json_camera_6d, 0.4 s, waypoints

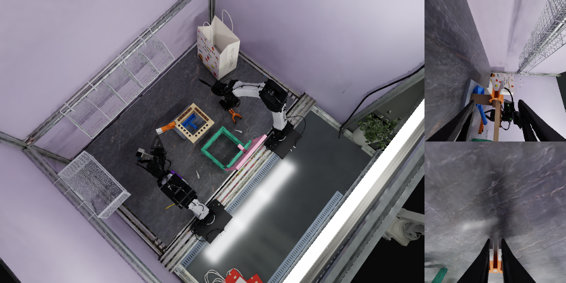R 95 -199 1595, -1 27 96, 81 -56 16, 17. L -282 -6 1429, -8 -93 36, 0 -36 -93, 65. Camera 1498, 0 -27 -96
{"right": {"position": [0.095, -0.199, 1.595], "rotation": [-0.580, -0.785, 0.216, 0.815, -0.557, 0.161], "gripper": 0.017}, "left": {"position": [-0.282, -0.006, 1.429], "rotation": [-0.997, 0.078, -0.029, -0.001, -0.362, -0.932], "gripper": 0.065}}

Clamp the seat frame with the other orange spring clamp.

{"right": {"position": [0.089, -0.223, 1.541], "rotation": [-0.454, -0.877, 0.156, 0.863, -0.389, 0.322], "gripper": 0.000}, "left": {"position": [-0.282, -0.006, 1.429], "rotation": [-0.996, 0.080, -0.031, -0.001, -0.362, -0.932], "gripper": 0.066}}
